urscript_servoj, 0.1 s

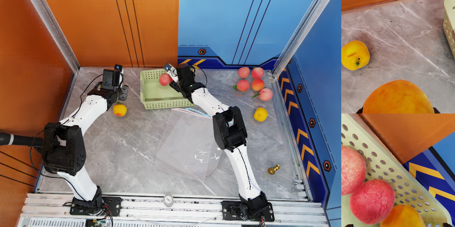R joints 27 144 120 -10 13 -34, 617 -28 105, 82 17 -55, 51 -64 57, 76. L joints -9 104 77 -19 -12 3, 491 262 150, 70 10 -71, -6 -98 -19, 55. Camera -99 -11 933, 51 3 -86, 3 -100 -1
servoj([0.4790, 2.5187, 2.0904, -0.1794, 0.2280, -0.5917]) # right
rq_move(46) # right
servoj([-0.1543, 1.8160, 1.3435, -0.3403, -0.2029, 0.0602]) # left
rq_move(104) # left

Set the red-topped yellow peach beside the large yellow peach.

servoj([0.4898, 2.5782, 2.0458, -0.0549, 0.2053, -0.6751]) # right
rq_move(43) # right
servoj([-0.0849, 1.6544, 1.1696, -0.2490, -0.1362, 0.0094]) # left
rq_move(117) # left
